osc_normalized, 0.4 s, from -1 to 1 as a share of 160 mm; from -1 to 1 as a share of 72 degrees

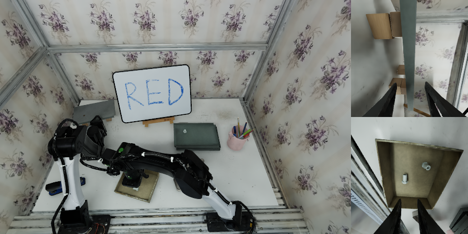R 153 93 79, 1 -2 -100, 98 -19 2, 27. L 528 364 58, 96 25 -9, 9 1 100, 50. Camera -146 -66 863, 65 -2 -76, -2 -100 0

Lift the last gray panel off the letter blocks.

[-0.018, 0.017, -0.021, -0.003, 0.001, -0.001, 0.39, 0.000, 0.000, 0.000, 0.000, 0.000, 0.000, -0.08]
